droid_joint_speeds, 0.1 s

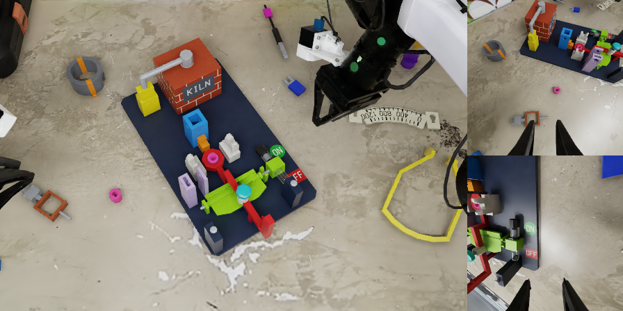R joints 13 128 117 -83 -20 -18, 394 -150 100, -15 32 -94, 48 -80 -35, 35. L joints 14 59 50 -48 37 43, 262 267 185, 55 -48 -68, -65 -76 1, 22. Camera 11 17 709, 46 -3 -89, -3 -100 2

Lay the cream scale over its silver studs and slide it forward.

[-0.07, 0.05, 0.07, 0.00, 0.21, -0.71, 0.62, 0.00, 0.00, 0.00, 0.00, 0.00, 0.00, 0.76]
